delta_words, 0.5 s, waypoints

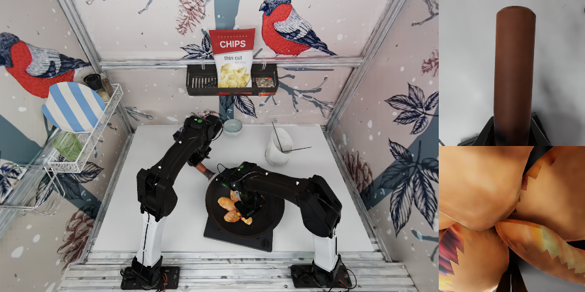R 124 811 321, 22 96 -17, 85 -11 51, 0. L -115 701 509, -29 94 19, 59 2 81, 31. Camera 884, -1 77 64, 100 1 0

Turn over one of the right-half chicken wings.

R left 17 up 31 away 6 tipaway 2 cw 6 tipleft 8 open 41 L right 0 tipaway 0 close 7
